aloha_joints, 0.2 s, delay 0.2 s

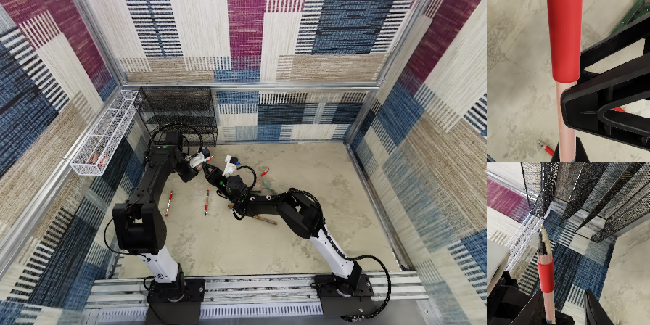R joints 53 137 91 55 11 64, 425 208 198, 73 67 14, 37 -21 -90, 35. L joints -1 99 91 -60 12 52, 403 263 181, 35 -20 -92, -80 -58 -17, 7. Camera -119 58 888, 63 -1 -78, -3 -100 -1
[-0.010, 1.730, 1.586, -1.042, 0.205, 0.913, 0.07, 0.933, 2.398, 1.593, 0.964, 0.185, 1.116, 0.37]

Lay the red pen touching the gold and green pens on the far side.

[0.158, 2.007, 1.967, -1.340, 0.141, 1.453, 0.00, 0.899, 2.387, 1.798, 0.328, 0.184, 1.190, 0.45]
